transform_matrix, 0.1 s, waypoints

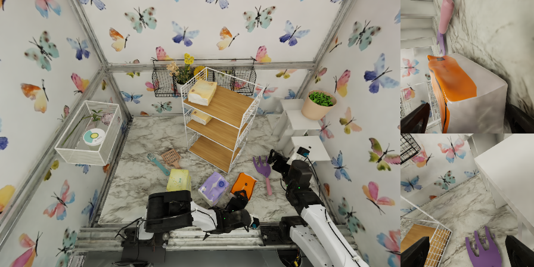R 296 -318 196, 94 -11 -32, -25 -88 -41, 89. L 151 -126 48, 71 -50 -48, -37 32 -87, 86. Camera -118 60 878, 63 0 -77, -1 -100 -1
right matrix: 0.231 -0.245 0.942 0.296 -0.467 -0.877 -0.114 -0.318 0.853 -0.414 -0.317 0.196; gripper: 0.089
left matrix: -0.596 -0.366 0.715 0.151 -0.802 0.319 -0.505 -0.126 -0.043 -0.874 -0.484 0.048; gripper: 0.086

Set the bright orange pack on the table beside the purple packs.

right matrix: 0.230 -0.245 0.942 0.296 -0.467 -0.877 -0.114 -0.318 0.854 -0.414 -0.316 0.196
left matrix: -0.604 -0.439 0.665 0.121 -0.797 0.348 -0.494 -0.106 -0.015 -0.828 -0.561 0.068; gripper: 0.089
